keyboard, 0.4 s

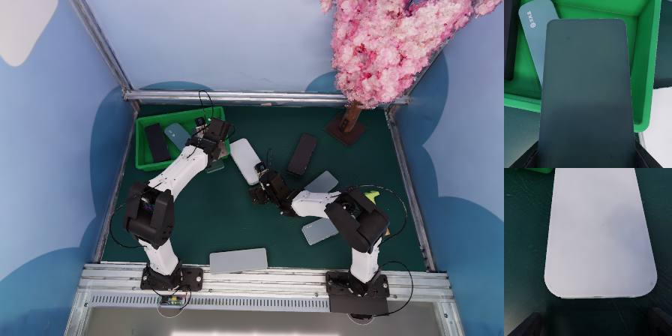R 39 970 432, -34 72 60, 87 0 49, 92. L -160 855 523, -22 81 54, 93 0 38, 68. Camera 989, 0 89 46, 100 0 0

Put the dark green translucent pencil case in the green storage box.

R> w1 L> a11 f1 w56 q1 x41
